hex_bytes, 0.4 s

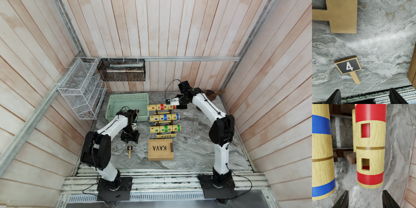R 152 734 590, -28 89 36, -7 -39 92, 43. L -161 824 347, 8 98 -18, 98 -11 -15, 61. Camera 904, 0 77 63, 100 0 0

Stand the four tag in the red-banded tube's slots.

7FF7FF8027FC80680487382877280E7FA6ED5F6561
